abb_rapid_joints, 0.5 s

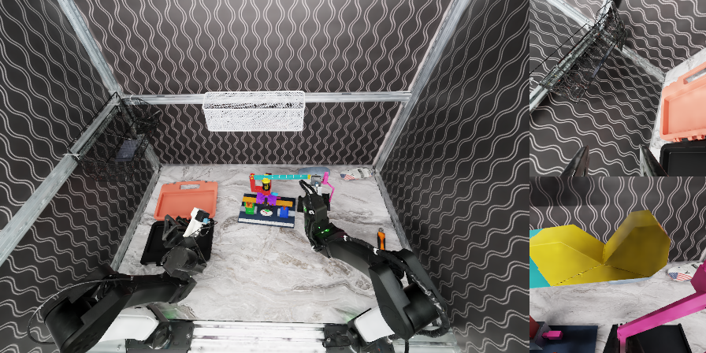R joints 27 89 44 28 32 8, 434 -189 200, 96 -11 -24, -11 -99 1, 6. L joints -37 80 13 81 -72 70, 295 285 220, 81 59 8, 38 -42 -83, 43. Camera -82 -44 870, 66 4 -75, 3 -100 -3
T_ROB_R: MoveAbsJ [26.5,88.7,44.5,28.2,31.7,7.9], vmax, fine, tool0;
T_ROB_R: g_MoveTo 6.3;
T_ROB_L: MoveAbsJ [-37.5,79.5,13.3,81.5,-72.2,69.9], vmax, fine, tool0;
T_ROB_L: g_MoveTo 43.4;

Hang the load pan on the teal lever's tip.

T_ROB_R: MoveAbsJ [28.4,89.5,45.8,27.9,33.6,8.3], vmax, fine, tool0;
T_ROB_R: g_MoveTo 0.0;
T_ROB_L: g_MoveTo 43.5;
